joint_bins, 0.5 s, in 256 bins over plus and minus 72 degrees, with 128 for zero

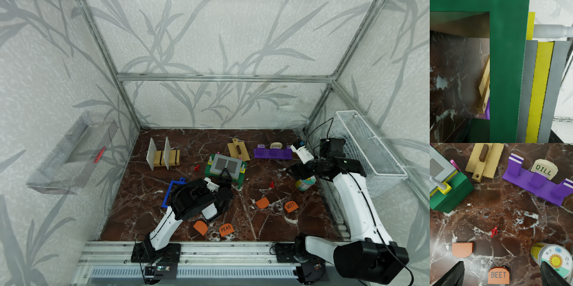R joints -8 70 70 -61 -18 -30, 291 -293 232, 51 25 -82, 44 -90 0, 76. L joints -56 126 44 76 -52 -96, 348 1 72, 99 -11 -10, 10 0 99, 64. Camera -115 62 886, 64 -1 -77, 0 -100 1

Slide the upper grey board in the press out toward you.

128 128 128 128 128 128 205 128 132 129 132 128 128 174
